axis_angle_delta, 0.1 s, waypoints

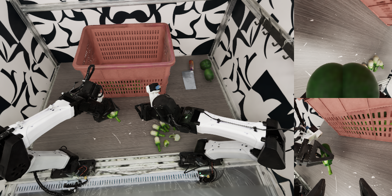R 199 -39 218, 63 61 -48, 40 -78 -47, 51. L 229 111 127, 22 -48 -85, 30 -80 52, 66. Camera -186 -45 841, 57 -3 -82, -7 -100 -2

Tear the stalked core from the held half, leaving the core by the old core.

right position: -0.2 0.7 -0.3; rotation: 0.47 -0.44 -0.76 0.4; gripper: 5.2
left position: 1.5 -2.9 2.7; rotation: -1.00 0.04 -0.06 16.5; gripper: 6.3
